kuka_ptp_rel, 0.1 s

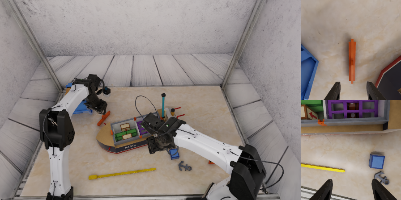R joints 49 85 70 -61 9 33, 221 -92 143, 27 8 -96, 24 -97 -2, 65. L joints -9 128 116 -69 4 21, 466 227 95, 15 -8 -99, -50 -87 0, 39. Camera -136 -49 865, 66 -1 -75, -2 -100 -1

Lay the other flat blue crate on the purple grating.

R: PTP_REL {A1 0.80, A2 -3.08, A3 -2.85, A4 -0.52, A5 0.22, A6 0.93}
R: GRIP(66.0)
L: GRIP(38.1)
